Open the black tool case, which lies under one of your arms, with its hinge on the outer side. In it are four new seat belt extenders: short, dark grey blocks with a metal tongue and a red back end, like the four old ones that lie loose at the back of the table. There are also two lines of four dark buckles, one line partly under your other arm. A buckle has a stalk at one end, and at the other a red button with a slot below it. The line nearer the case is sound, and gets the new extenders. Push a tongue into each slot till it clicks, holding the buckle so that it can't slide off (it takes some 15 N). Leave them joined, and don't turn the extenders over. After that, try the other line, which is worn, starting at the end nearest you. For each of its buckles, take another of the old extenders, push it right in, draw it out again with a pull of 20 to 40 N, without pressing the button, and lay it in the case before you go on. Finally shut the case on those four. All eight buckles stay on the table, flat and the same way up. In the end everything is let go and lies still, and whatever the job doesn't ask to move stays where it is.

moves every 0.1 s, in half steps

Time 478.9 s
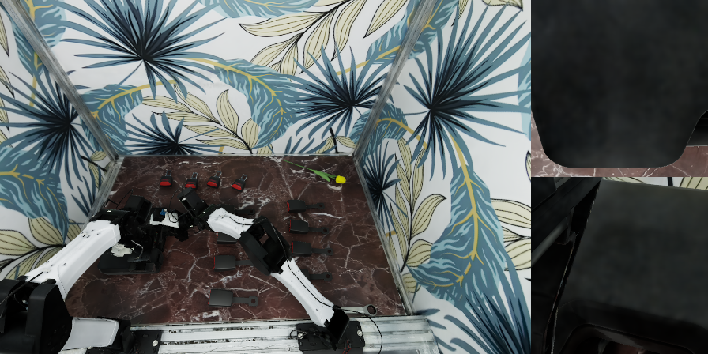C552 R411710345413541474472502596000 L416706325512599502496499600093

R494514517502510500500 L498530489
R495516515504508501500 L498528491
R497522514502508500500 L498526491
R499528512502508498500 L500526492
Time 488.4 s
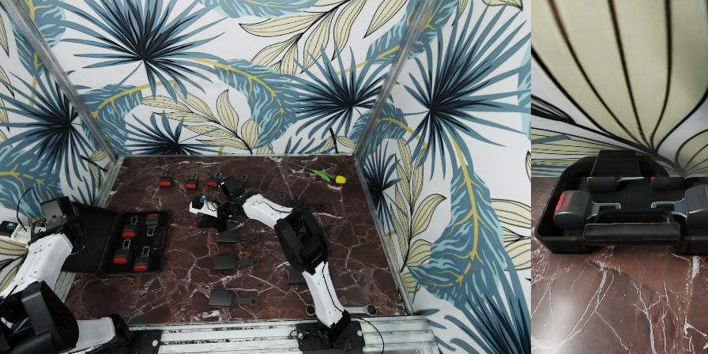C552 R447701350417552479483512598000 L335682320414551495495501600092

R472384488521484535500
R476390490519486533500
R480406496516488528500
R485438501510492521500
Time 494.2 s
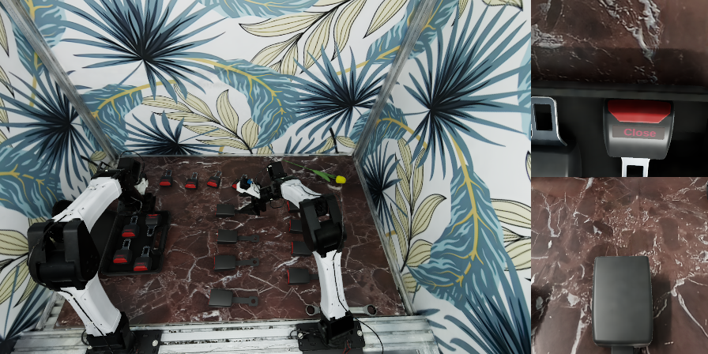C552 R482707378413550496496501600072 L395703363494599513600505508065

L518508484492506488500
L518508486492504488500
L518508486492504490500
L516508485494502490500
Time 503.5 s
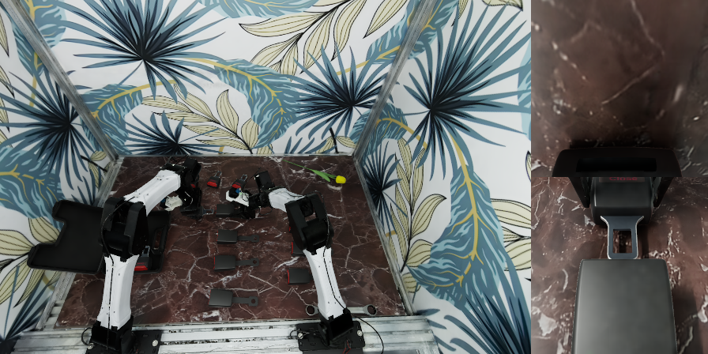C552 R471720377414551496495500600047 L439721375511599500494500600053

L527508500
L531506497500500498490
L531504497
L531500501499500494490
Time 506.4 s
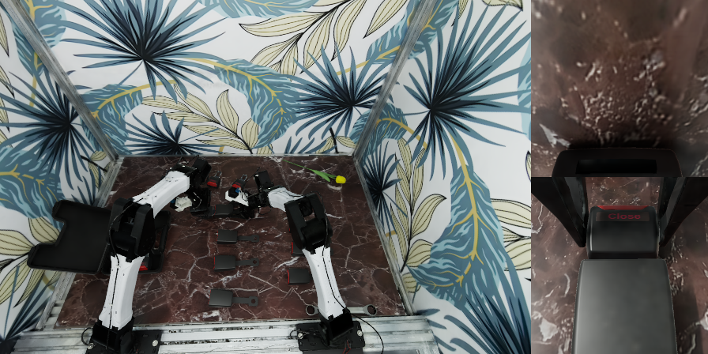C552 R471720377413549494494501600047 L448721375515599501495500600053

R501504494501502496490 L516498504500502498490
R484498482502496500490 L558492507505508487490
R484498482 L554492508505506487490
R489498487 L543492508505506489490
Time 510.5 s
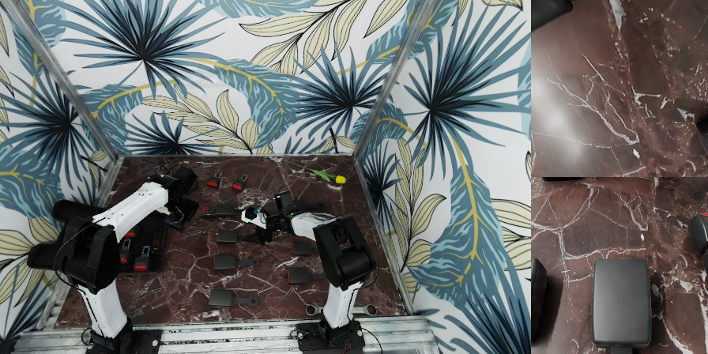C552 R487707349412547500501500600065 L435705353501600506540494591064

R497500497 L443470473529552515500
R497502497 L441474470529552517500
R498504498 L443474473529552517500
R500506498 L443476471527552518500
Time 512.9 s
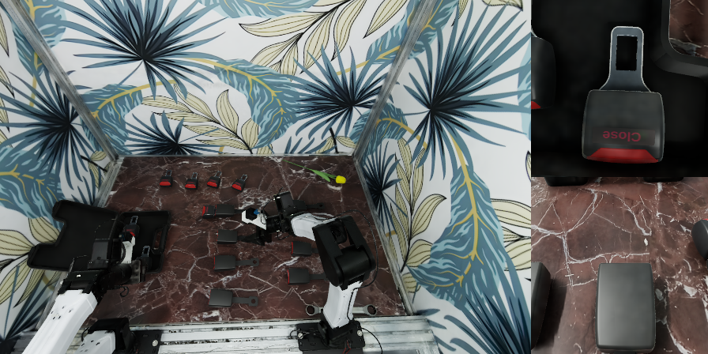C552 R486707349411545499499501600065 L400710315495591542599500510064

L502486517512512501500
L502484519512508501500
L502484519513506499500
L502484519513504499500
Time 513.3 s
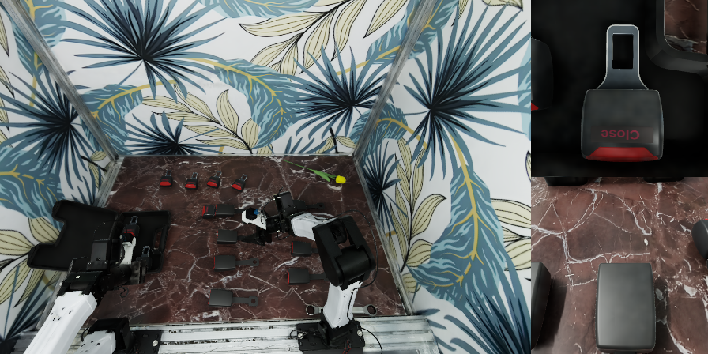C552 R486707349411545499499501600065 L400710315496591542600501507064

L502484519513504499500
L500486516510504500500
L499490512508502500500
L500494508
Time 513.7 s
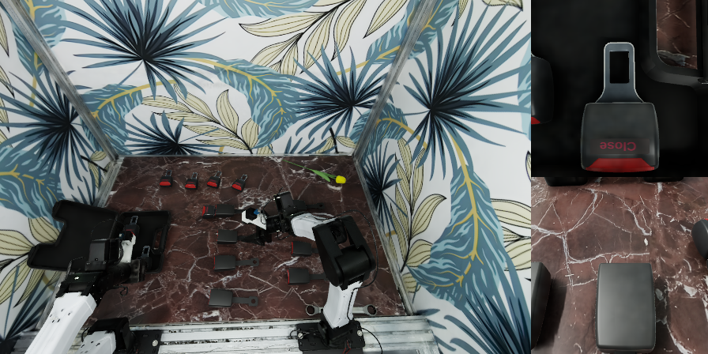C552 R486707349411545499499501600065 L400709317497589546600500506064

L501496504
hold
hold
hold
R487516503 L499508512
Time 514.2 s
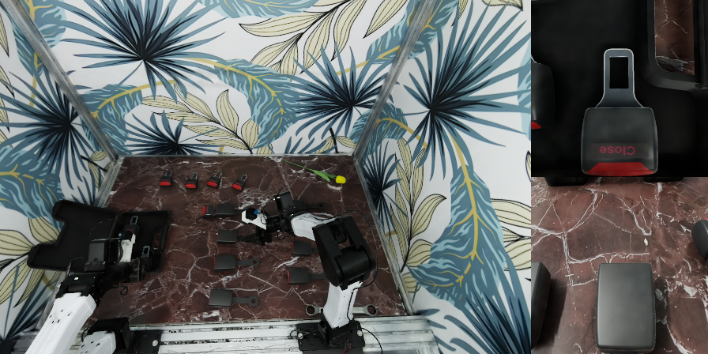C552 R486707349411545499500501600065 L400708318497588547600500506064

R472532506 L501516525502498500500
R464542506 L499528531
R462538506 L498534526
R466526507508502502500 L499530524
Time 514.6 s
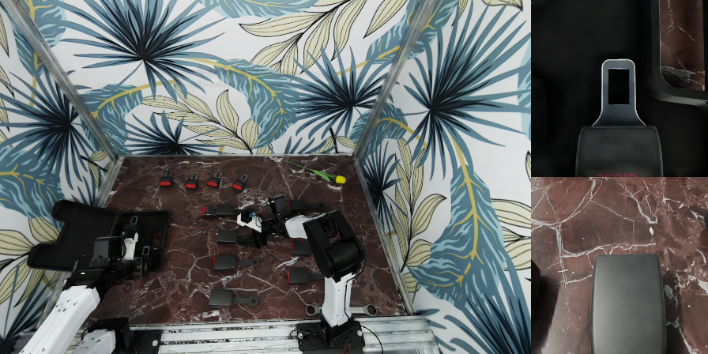C552 R482714349411546498499504600065 L400713321497589546600500506064

R479512510510504502500 L500516520
R482510508508502502500 L498510518
R485512503506502501500 L499514514
R484518498 L498520508
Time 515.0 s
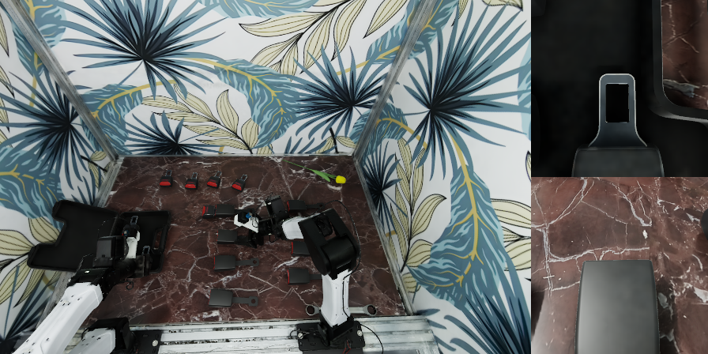C552 R480716350411546500501502600065 L400715323498588548600500506064

R484518496 L499522506
R486516497 L499518506498498502500
R486516497 L499518506
R488516497 L499518506
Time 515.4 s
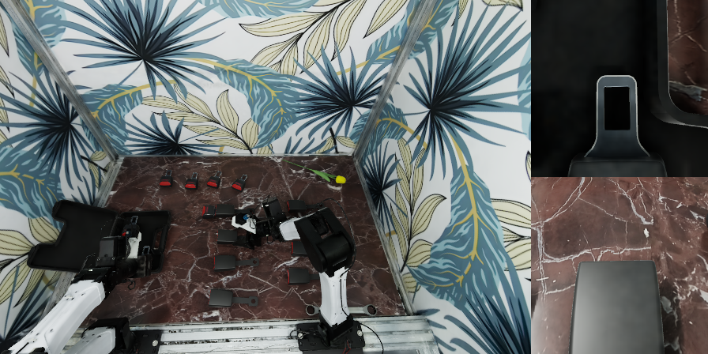C552 R478718350411546500501501600065 L400718324498588547600500506064

R491512496 L499514504
R495508497 L500508502
R497504497 L500504500
R499502496 L500504498
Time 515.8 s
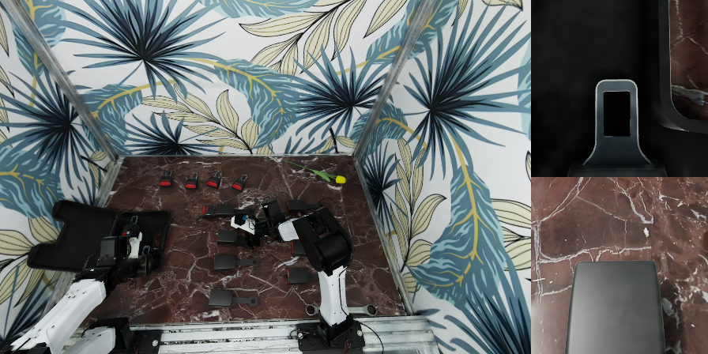C552 R477719350411546500501501600065 L400718324498588548600500506064

R499504496 L500506498
R499504494 L500506498
R499504494 L498504498
R499506494 L497504497
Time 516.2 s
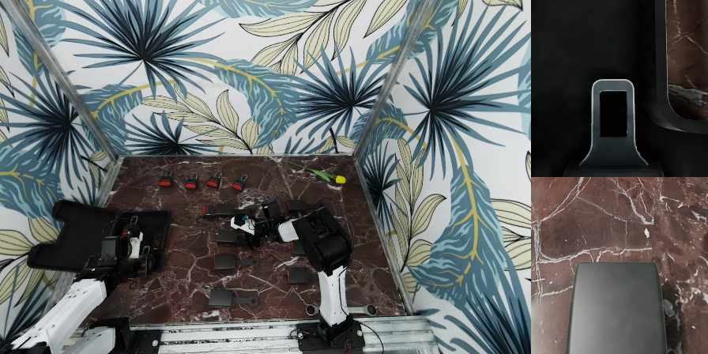C552 R477719350411545501501500600065 L401719324498588548600500506064

R501504496 L497502497
hold
hold
hold
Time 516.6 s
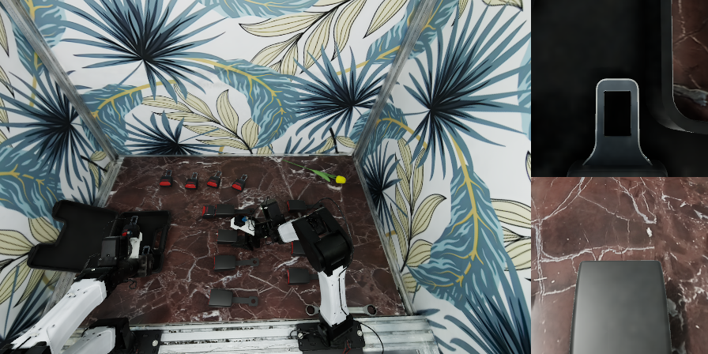C552 R477719349411546501501500600065 L400719324497588547600500506064

hold
R500500500498498500460 L500502498498500500460
R500500500498500500460 L500502498498500500460
R500500500500500500460 L500502498498500500460
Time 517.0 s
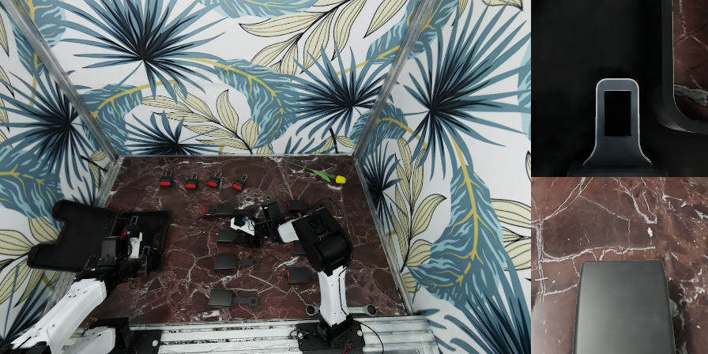C552 R477719349411545501501500600047 L400719324497588547600500507052

R500500500500500500460 L500502498498500500460
R500500500500500500460 L500502498498500500460
R500500500500500500460
L500478498
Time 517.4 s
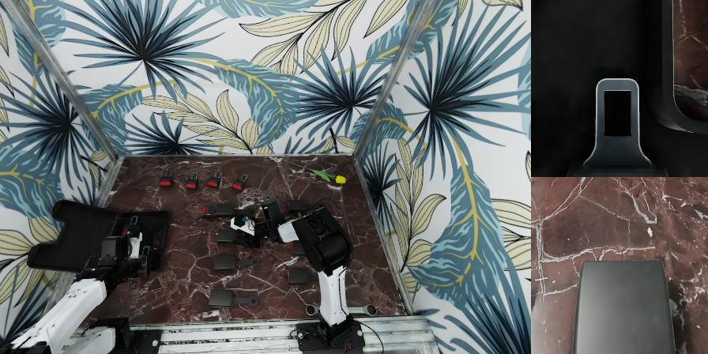C552 R477719349411545501501500600047 L400719324497588547600500507052

L500456498
L505426503500508500490
L512402511504516499490
L514408511504520499490
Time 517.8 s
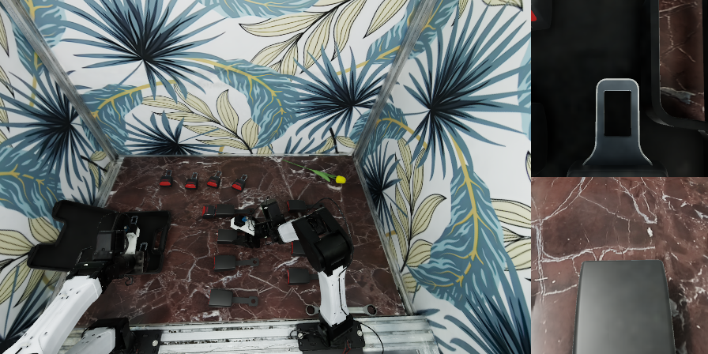C552 R477719349411545501501500600047 L400710325497589546600501505052

L522436511502534500490
L530462511500544500490
L539476517500552498490
L545478529502558498490
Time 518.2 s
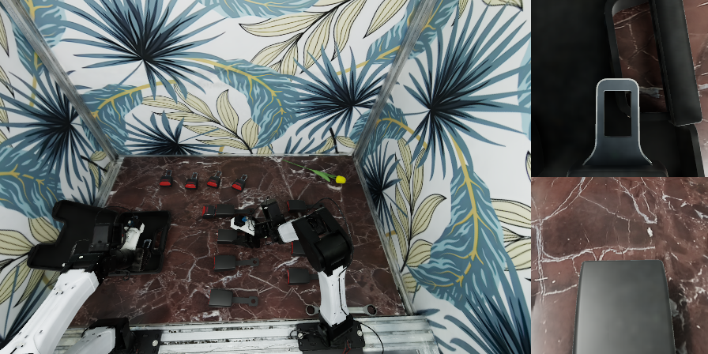C552 R477719349411545501501500600047 L404706326505590543599501487052

L551474538507560497490
L556472543511562498490
L558472544511562496490
L558472544513562497490
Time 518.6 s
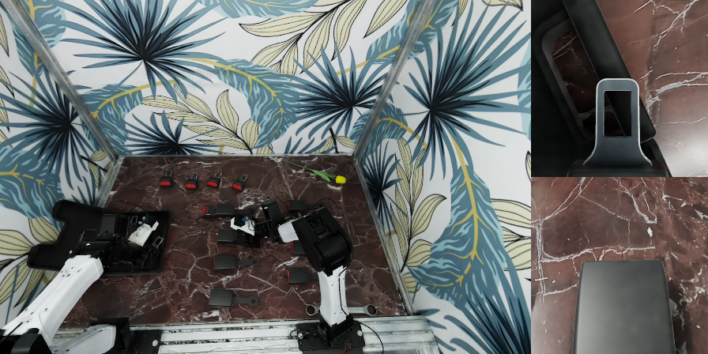C552 R477719349411545501501500600047 L410706330516591537592500461052

L557472548513562495490
L559472546513562495490
L559472548513562495490
L560472544513562495490
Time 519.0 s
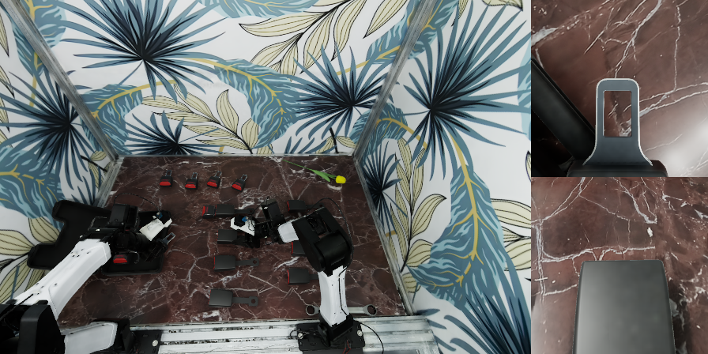C552 R477719349411545501501500600047 L417706335526591531578500437052

L560472542512560492490
L559474538510560492490
L560476536508560492490
L560478532508562494490
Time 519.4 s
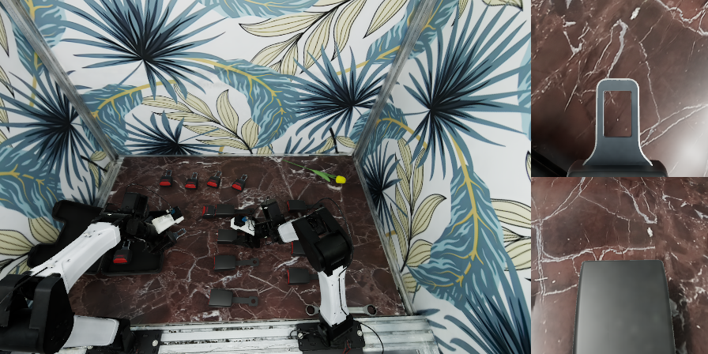C552 R477719349411545501501500600047 L424706341533591524559500419052

L559478530508562494490
L558480525506562491490
L552484522504562491490
L551488518504562491490
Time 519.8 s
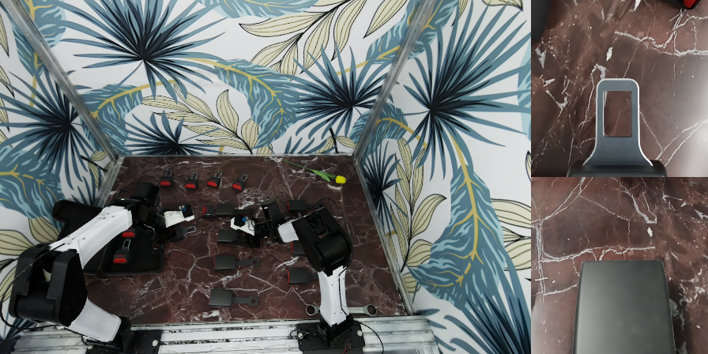C552 R477719349411545501501500600047 L431706346538591514534500406052

L555510512504560491490
L556524506502556490490
L549524503502544490490
L540522503502532490490
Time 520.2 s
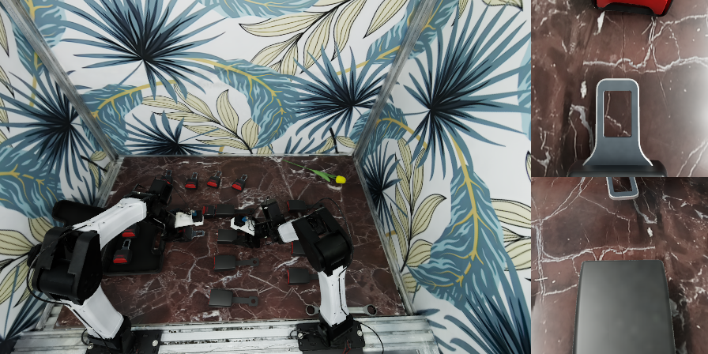C552 R477719349411545501501500600047 L436713347540592503511498401052

L538512506505522489490
L537510510507518489490
L535510510507514489490
L533504509507512489490
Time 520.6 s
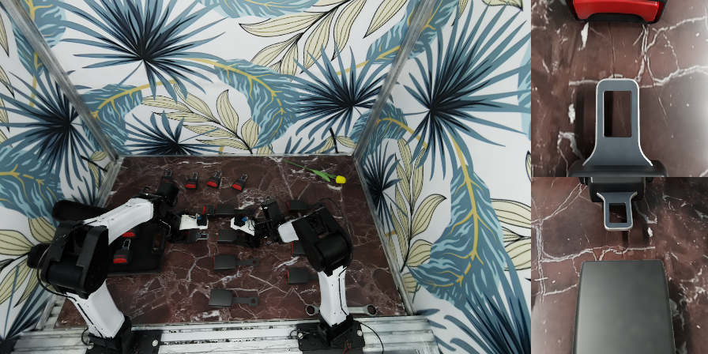C552 R477719349411545501501500600047 L440717348540592501504499400052

L532502505505508489490
L528504502503506488490
L529506498500504490490
L528508496498504489490
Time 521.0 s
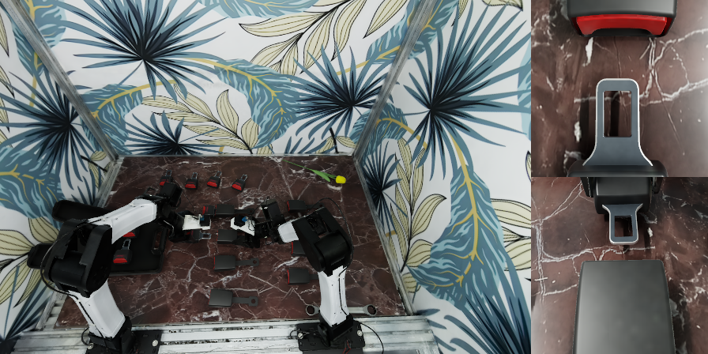C552 R477719349411545501501500600047 L442718349541591502502502400052

L526506494498504491490
L522502495498502491490
L517498496496502491490
L513498495496500491490
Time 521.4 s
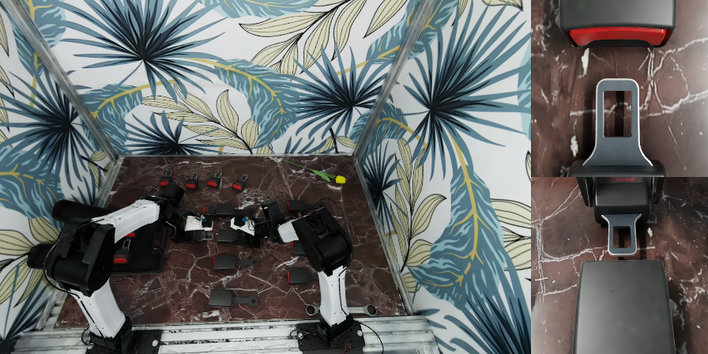C552 R477719349411545501501500600047 L443719349541591502501502400052

L513496495496500491490
L513494495498500491490
L513494495498502491490
L512494494498502491490
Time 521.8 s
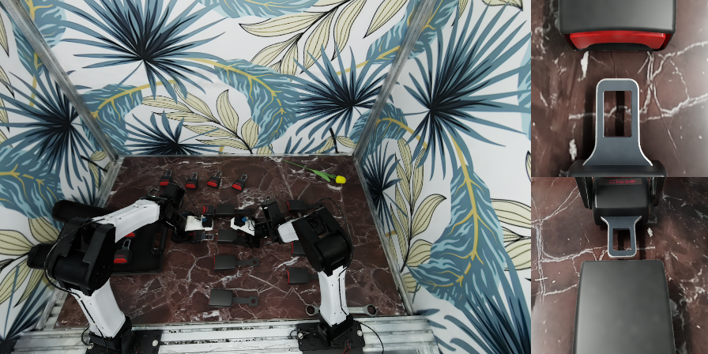C552 R477719349411545501501500600047 L444719348542591501501501400052

L509496496497502493490
L505496497
L502498498
hold
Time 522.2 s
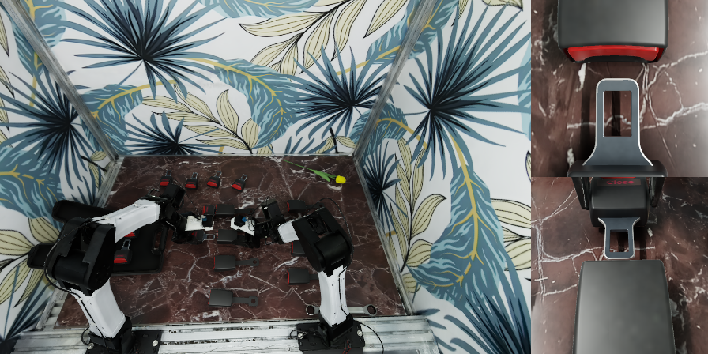C552 R477719349411545501501500600047 L445719348545589501501500400052

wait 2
L503508505502498500490
L509514506502496498490
L516516504
L522516501498496500490
